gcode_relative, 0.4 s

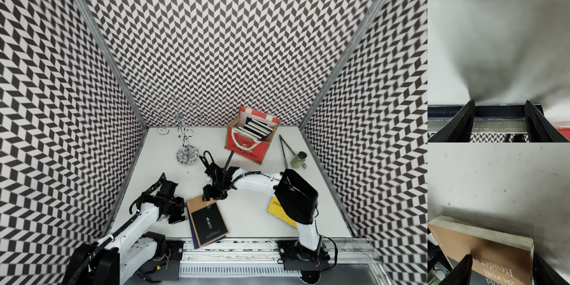R 212 93 27, -14 44 -89, 22 -86 -46, 62. L 150 216 15, 9 -36 -93, 98 21 1, 54. Camera -42 64 796, 63 1 -78, 0 -100 -1

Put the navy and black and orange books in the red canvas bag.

T1 G91 G1 X3.4 Y-11.0 Z15.1 A7.3 B3.7 C-1.2 S62.1
T2 G91 G1 X0.0 Y0.0 Z0.0 A0.0 B0.0 C0.0 S54.3
